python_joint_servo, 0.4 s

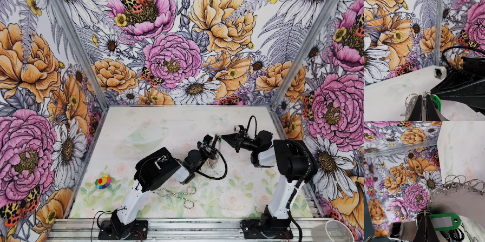R joints -2 113 39 74 -71 102, 380 -156 148, 35 94 -1, -16 5 -99, 1. L joints -52 128 57 79 -12 1, 370 -113 155, 76 -63 15, -64 -77 0, 6. Camera -138 58 886, 65 0 -76, 0 -100 0
right.servo_j([-0.035, 1.970, 0.686, 1.293, -1.244, 1.772])
right.gripper.move(0.001)
left.servo_j([-0.907, 2.229, 1.003, 1.382, -0.210, 0.019])
left.gripper.move(0.006)

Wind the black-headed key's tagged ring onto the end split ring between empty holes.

right.gripper.move(0.000)
left.servo_j([-0.907, 2.179, 0.999, 1.262, -0.211, 0.009])
left.gripper.move(0.005)
